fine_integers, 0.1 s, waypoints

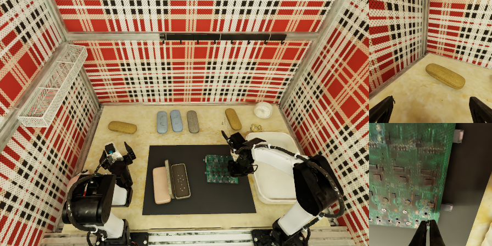R 260 -182 40, 3 2 -100, 4 -100 -1, 3. L 349 369 137, 91 40 -7, 41 -91 8, 92. Camera -128 80 895, 64 -3 -77, -2 -100 1
26050,-18231,3987,-31249,-671,-492,336,34870,36867,13664,-20834,-5239,-19689,9200

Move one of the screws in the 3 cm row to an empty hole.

25063,-18357,4900,-31262,-1073,-374,0,34871,36868,13669,-20833,-5239,-19690,9200
